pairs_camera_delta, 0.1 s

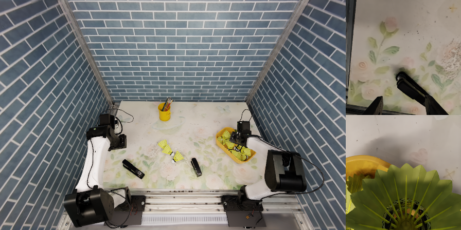R 421 158 936, 23 14 96, 91 31 -26, 29. L -289 164 767, -5 39 92, 99 -13 11, 52. Camera 883, 0 -64 -77

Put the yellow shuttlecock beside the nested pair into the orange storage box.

R: position x=-4 y=+20 z=+7 rotation rx=-2.6 ry=-1.2 rz=+0.4 grip=-29 | L: position x=+0 y=+0 z=+0 rotation rx=+0.0 ry=+0.0 rz=+0.1 grip=+1
